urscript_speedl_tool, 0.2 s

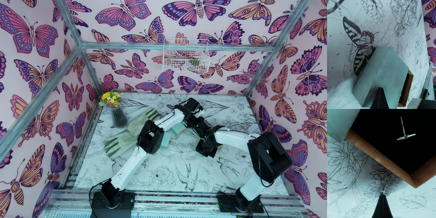R 240 845 355, 0 100 0, 85 0 -52, 1. L 257 813 516, 72 68 -11, 58 -69 -43, 0. Camera 861, 1 77 64, 100 -1 0

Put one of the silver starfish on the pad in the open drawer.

speedl(in_tool([0.000, -0.002, -0.037, 0.00, 0.00, 0.00]), a=5) # right
rq_move(255) # right
speedl(in_tool([0.000, 0.000, 0.000, 0.00, 0.00, 0.00]), a=5) # left
rq_move(255) # left
